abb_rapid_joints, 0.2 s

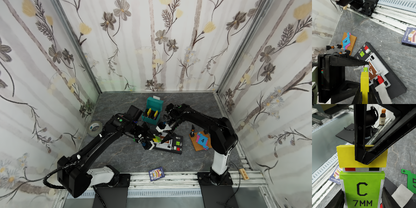R joints 37 108 84 -67 -61 -86, 192 23 183, -54 70 -47, 82 57 -9, 54. L joints -33 72 66 -58 40 108, 175 66 234, -7 -71 -70, -50 63 -59, 10. Camera -130 52 908, 63 -1 -78, -2 -100 0
T_ROB_R: MoveAbsJ [36.9,108.3,84.3,-67.2,-61.5,-86.1], vmax, fine, tool0;
T_ROB_R: g_MoveTo 53.5;
T_ROB_L: MoveAbsJ [-32.7,72.0,66.0,-58.1,40.0,108.2], vmax, fine, tool0;
T_ROB_L: g_MoveTo 9.9;

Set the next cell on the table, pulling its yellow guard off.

T_ROB_R: MoveAbsJ [35.9,109.3,83.7,-67.7,-55.1,-86.5], vmax, fine, tool0;
T_ROB_R: g_MoveTo 13.2;
T_ROB_L: MoveAbsJ [-32.1,71.4,68.3,-61.5,42.5,109.8], vmax, fine, tool0;
T_ROB_L: g_MoveTo 2.8;
